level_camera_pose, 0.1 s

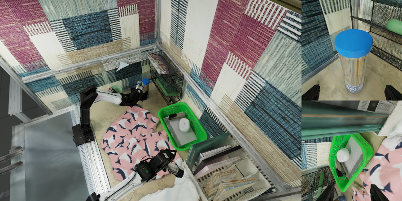R 124 919 296, 63 59 51, -35 80 -50, 53. L -72 977 842, 31 33 89, 94 3 -34, 90. Camera 1152, 0 80 60, 100 0 0
R531730324563559551465580450053 L482744460531533589594503466090

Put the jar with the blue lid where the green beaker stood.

R531730324563559551465579450053 L486748469532533589594502466090
